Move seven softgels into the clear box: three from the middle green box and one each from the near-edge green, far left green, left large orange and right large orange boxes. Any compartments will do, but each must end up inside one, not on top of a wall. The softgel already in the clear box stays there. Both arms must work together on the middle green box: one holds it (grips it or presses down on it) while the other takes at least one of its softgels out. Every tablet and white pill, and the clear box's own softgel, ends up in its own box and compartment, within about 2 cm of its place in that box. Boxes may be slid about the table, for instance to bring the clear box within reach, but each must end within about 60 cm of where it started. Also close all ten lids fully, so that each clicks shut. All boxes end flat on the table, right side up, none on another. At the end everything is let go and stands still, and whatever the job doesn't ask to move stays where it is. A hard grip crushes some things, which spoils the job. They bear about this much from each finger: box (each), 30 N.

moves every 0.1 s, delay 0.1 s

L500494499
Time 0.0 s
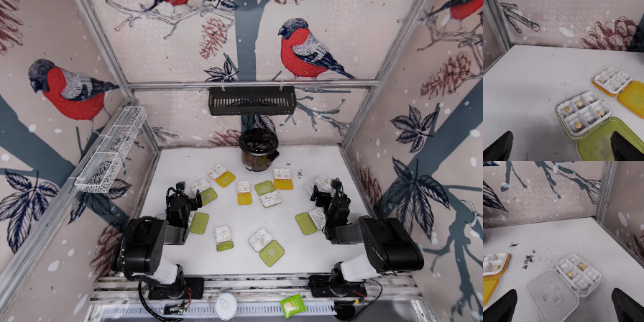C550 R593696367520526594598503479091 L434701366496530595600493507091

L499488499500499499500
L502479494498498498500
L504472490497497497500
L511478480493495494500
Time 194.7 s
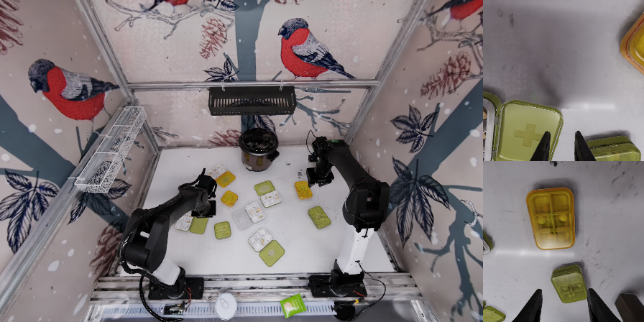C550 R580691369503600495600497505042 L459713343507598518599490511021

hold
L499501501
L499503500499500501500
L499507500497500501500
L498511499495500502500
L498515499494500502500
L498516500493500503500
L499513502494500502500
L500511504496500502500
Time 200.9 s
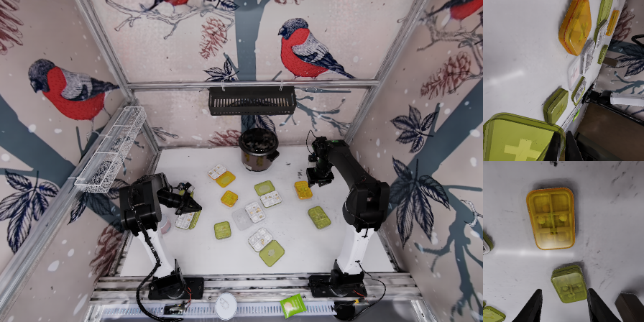C550 R580691369503600495600497505042 L451704345588547496546414521004

hold
hold
hold
L500501500500500500509
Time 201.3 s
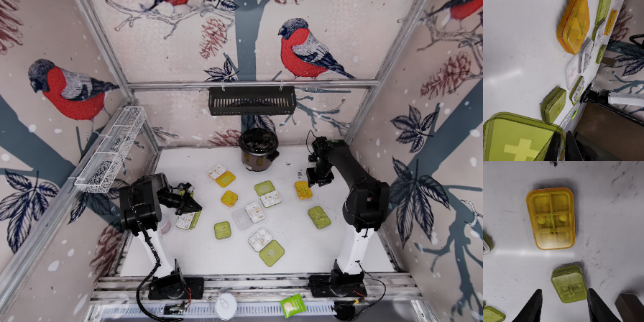C550 R580691369503600495600497505042 L451703345589546496546414521004

L500501500500500500509
L500501500500500500507
hold
hold
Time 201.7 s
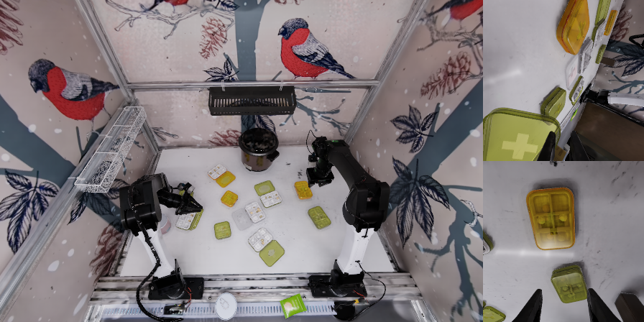C550 R580691369503600495600497505042 L451703345589546496546414521013

hold
L497498500501499501529
L494495500501498501529
L487489500502495502516
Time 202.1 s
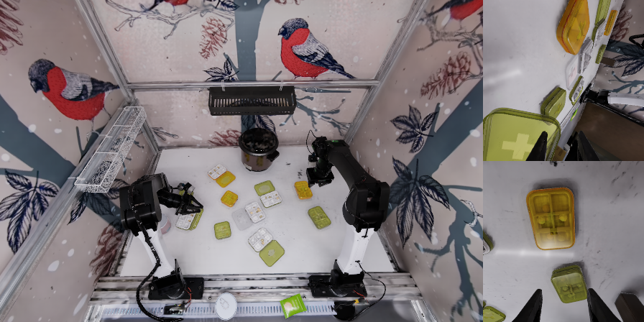C550 R580691369503600495600497505042 L451703345589546496545414522041

L481483500503493503500
L482483498503494507500
L487485496502496511500
L492492494502499521500
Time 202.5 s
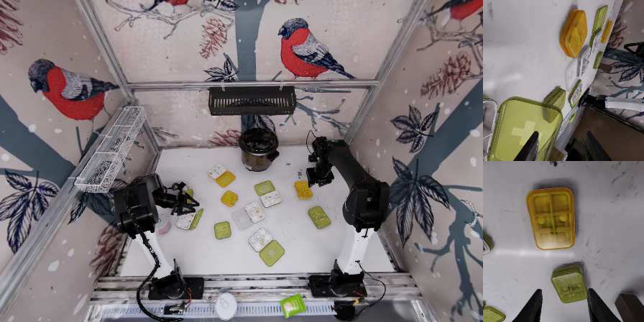C550 R580691369503600495600497505042 L446700346588548503546414524041

L493500493502501529500
L492504497507503538500
L492505501511504545500
L489504506514505548500
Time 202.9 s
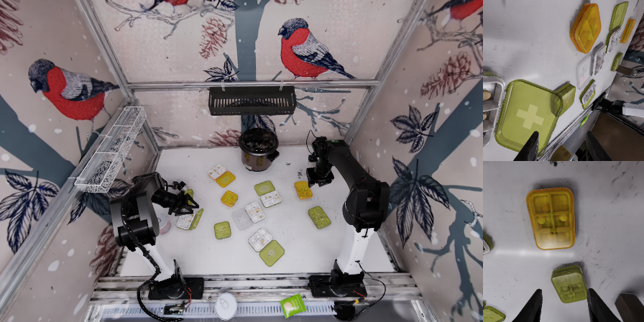C550 R580691369503600495600497505042 L447698342572570501568429519041

L486502510515504550500
L484500514516504550500
L484499515516503550500
L485495516516503549500
